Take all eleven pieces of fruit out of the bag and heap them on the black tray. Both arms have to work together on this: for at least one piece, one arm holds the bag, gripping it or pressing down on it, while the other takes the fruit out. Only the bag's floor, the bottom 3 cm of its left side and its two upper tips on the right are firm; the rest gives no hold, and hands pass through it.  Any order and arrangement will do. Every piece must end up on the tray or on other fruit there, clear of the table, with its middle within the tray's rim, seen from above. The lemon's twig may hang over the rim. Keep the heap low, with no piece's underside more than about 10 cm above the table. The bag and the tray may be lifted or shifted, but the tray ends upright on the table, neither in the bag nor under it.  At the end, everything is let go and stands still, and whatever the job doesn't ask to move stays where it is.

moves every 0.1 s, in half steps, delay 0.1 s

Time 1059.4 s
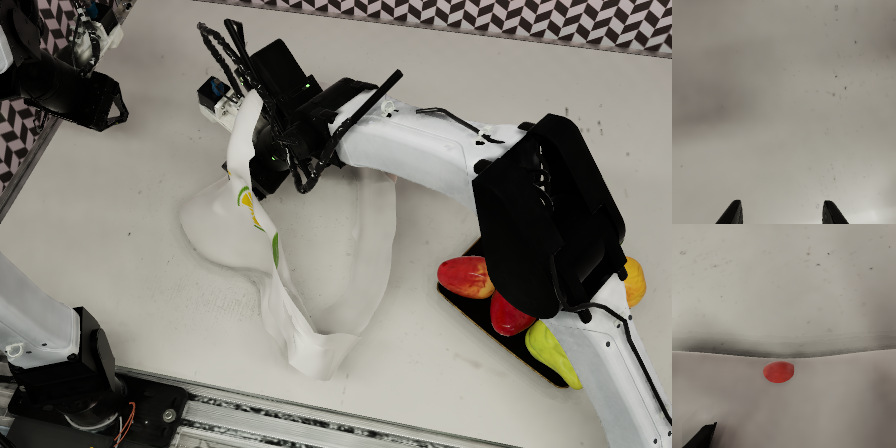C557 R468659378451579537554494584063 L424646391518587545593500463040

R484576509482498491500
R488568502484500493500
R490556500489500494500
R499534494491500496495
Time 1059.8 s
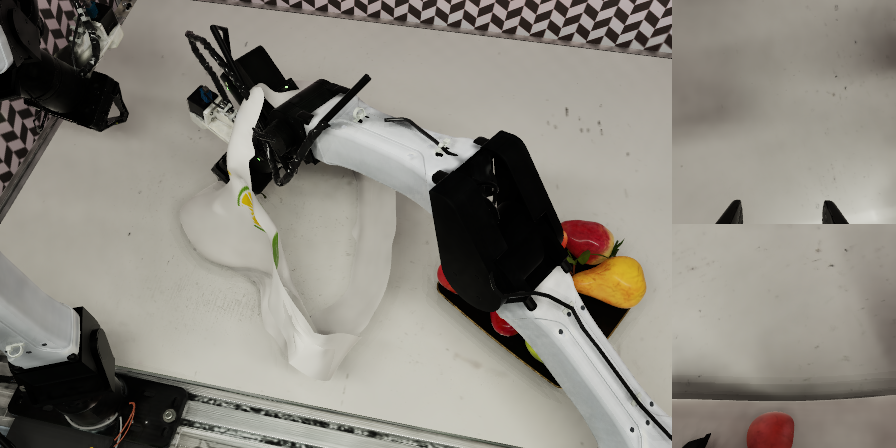C557 R464669382452582532553498585063 L424646391518587545593500463040

R503514493493502497495
R505504493494502499490
R505502493496502499490
R505504493496502499490
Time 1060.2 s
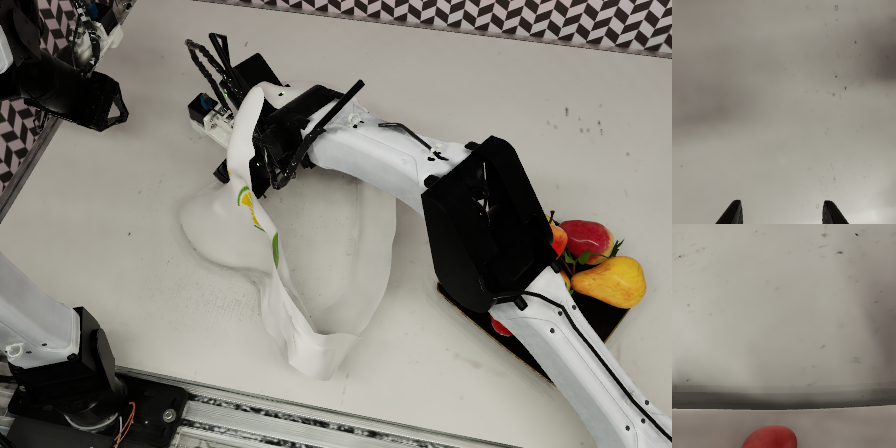C557 R464672382453582531553498585053 L424646391518587545593500463040

R505504493496502499490
R505504495496502499490
R505504495496502499490
R505502495496500499490
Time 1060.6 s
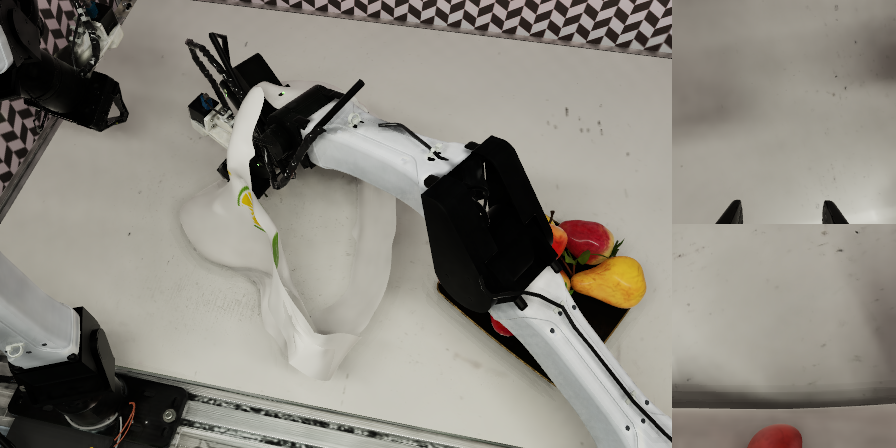C557 R464672382453583531553499585039 L424646391518587545593500463040

R503502495498500498490
R503502495498500498495
R503502493498500498495
R509478492498500498495
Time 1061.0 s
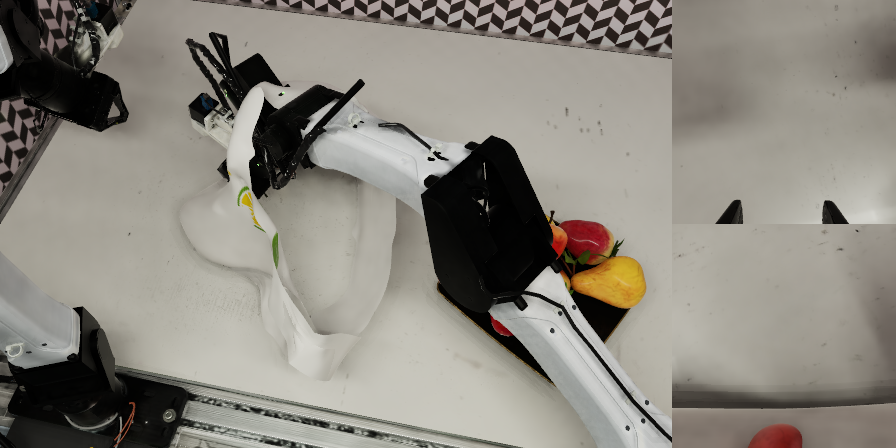C557 R464672382453583531554499584038 L424646391518587545593500463040

R514454489498500498505
R528428466497504496500
R538402447498508498500
R551378429500516500500
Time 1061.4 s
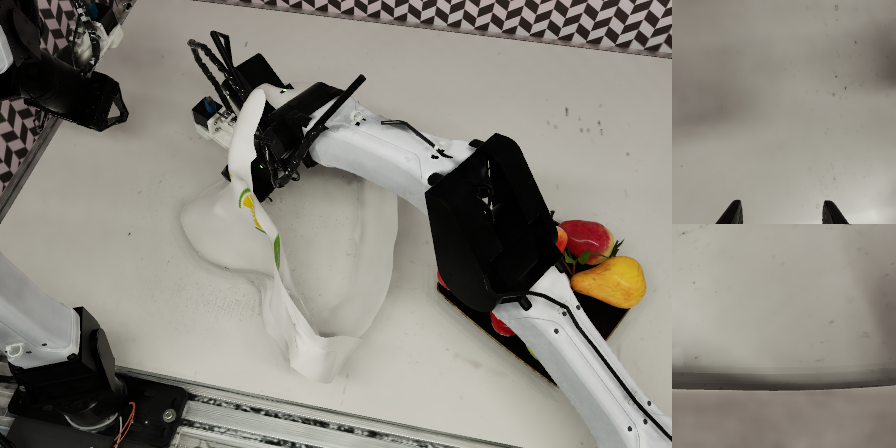C557 R467671378456586526554502584038 L424646391518587545593500463040

R552362424507524505500
R542378426509526504500
R533404432509526504500
R529426443507526503500
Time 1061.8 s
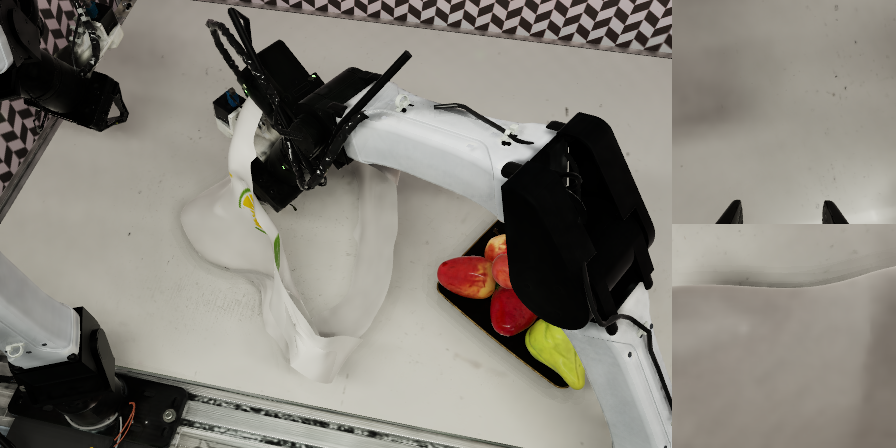C557 R477655364460588527562504578038 L424646391518587545593500463040

R526456466506522501500
R533456469506522499500
R542450463506524499500
R553442451504528497500
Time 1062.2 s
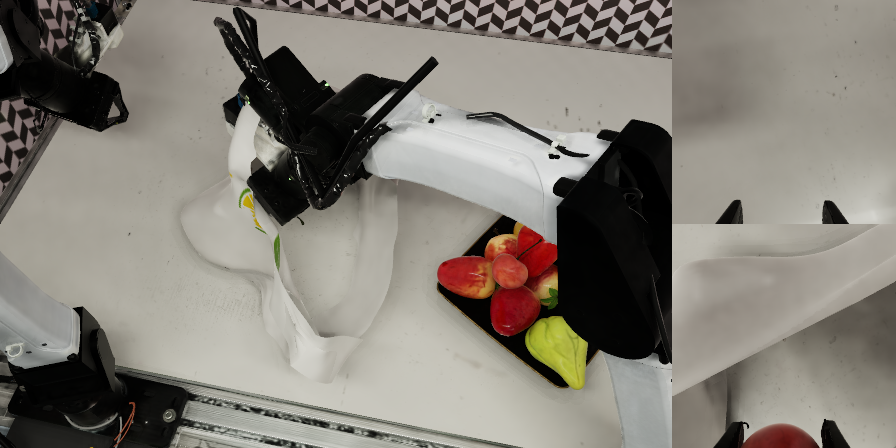C557 R482651356464589529570505572038 L424646391518587545593500463040

R537442462506522501500
R542442467506522501500
R554454467504526499500
R571460457501530496500
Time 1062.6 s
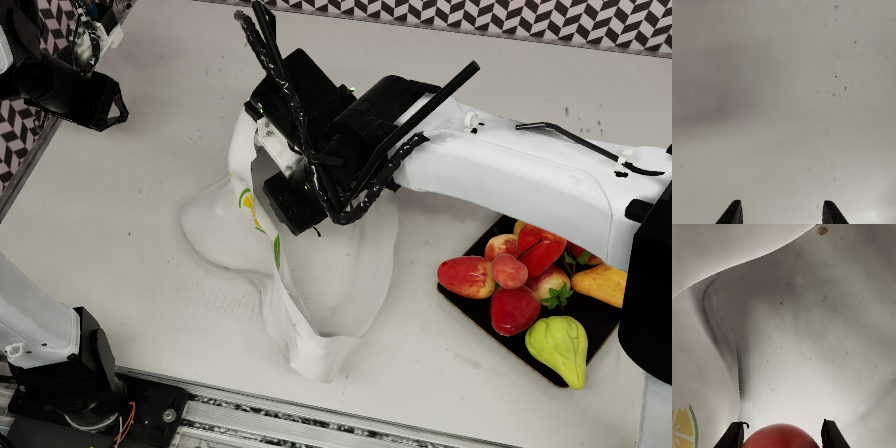C557 R489644349468589531577505564038 L424646391518587545593500463040

R553462467504524497500
R553460471504524497500
R562464471504526497500
R578468464499530494500
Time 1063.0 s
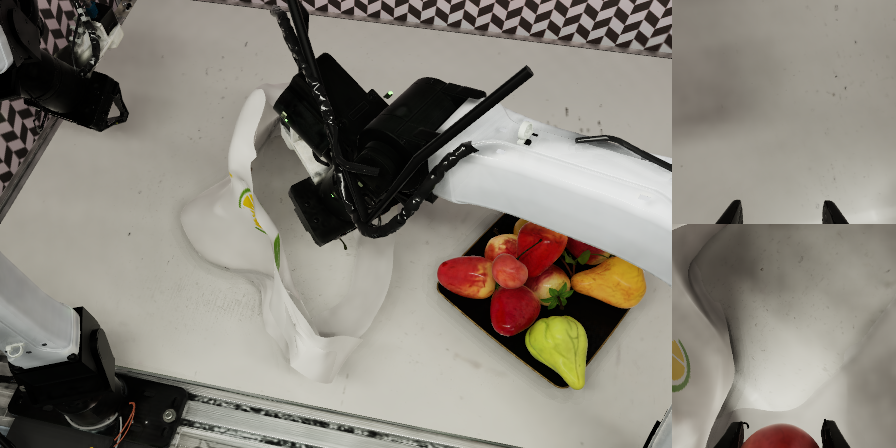C557 R498640342473591532584505554038 L424646391518587545593500463040

R562470473501524496500
R565468481504526497500
R576476483501528496500
R593480477498532492500
